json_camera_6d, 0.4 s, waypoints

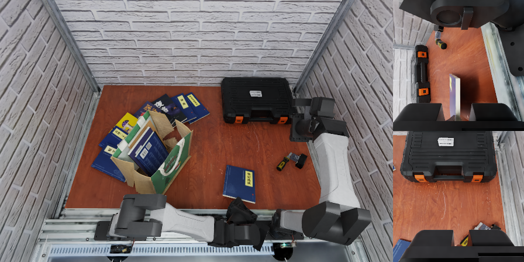R 370 29 828, -1 -5 100, 100 1 1, 0. L 161 269 828, 55 -27 79, -15 90 41, 7. Camera 928, 1 -54 -84
{"right": {"position": [0.370, 0.029, 0.828], "rotation": [0.008, -0.999, -0.046, 1.000, 0.008, 0.007], "gripper": 0.000}, "left": {"position": [0.161, 0.269, 0.828], "rotation": [0.823, 0.343, -0.454, -0.148, 0.899, 0.411], "gripper": 0.007}}

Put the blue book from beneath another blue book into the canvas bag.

{"right": {"position": [0.370, 0.029, 0.829], "rotation": [0.008, -0.999, -0.045, 1.000, 0.007, 0.008], "gripper": 0.000}, "left": {"position": [0.165, 0.259, 0.810], "rotation": [0.811, 0.343, -0.473, -0.125, 0.893, 0.433], "gripper": 0.000}}
